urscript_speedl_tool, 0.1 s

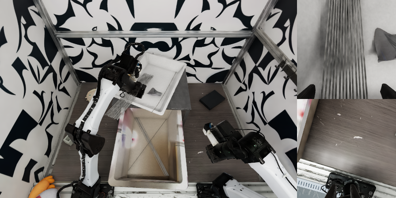R 284 684 232, -9 96 25, 95 0 32, 20. L -63 599 516, 21 87 44, 91 0 -42, 90. Camera 903, 1 79 61, 100 -1 0

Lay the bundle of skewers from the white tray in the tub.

speedl(in_tool([0.000, 0.000, 0.000, 0.00, 0.00, 0.00]), a=5) # right
rq_move(196) # right
speedl(in_tool([0.004, 0.000, -0.002, 0.00, 0.01, 0.02]), a=5) # left
rq_move(0) # left
